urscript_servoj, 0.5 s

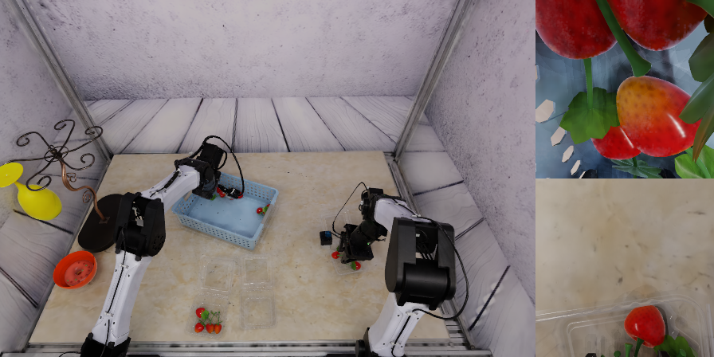R joints -7 103 63 -55 -20 -100, 294 -289 36, -2 33 -94, 100 3 -1, 31. L joints -20 146 124 -44 -15 92, 567 150 26, 48 11 -87, -84 35 -42, 32. Camera -131 -67 874, 66 0 -75, 0 -100 -1
servoj([-0.1235, 1.8026, 1.1003, -0.9585, -0.3461, -1.7527]) # right
rq_move(165) # right
servoj([-0.3470, 2.5398, 2.1713, -0.7694, -0.2699, 1.6131]) # left
rq_move(161) # left

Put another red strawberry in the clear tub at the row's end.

servoj([-0.1195, 1.8121, 1.0985, -0.9498, -0.3534, -1.7487]) # right
rq_move(160) # right
servoj([-0.3454, 2.5359, 2.1564, -0.7677, -0.2577, 1.6160]) # left
rq_move(255) # left
